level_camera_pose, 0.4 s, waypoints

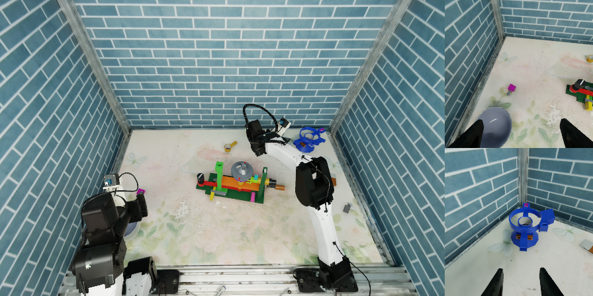R 288 734 671, 78 30 55, 57 -1 -82, 38. L -284 611 309, -17 52 84, 98 0 20, 83. Camera 903, 1 77 64, 100 -1 0
R572684418578530555557499418038 L429653327483552584598500520083

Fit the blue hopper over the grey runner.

R589705429584526547549500413038 L429653327483552584598500520082
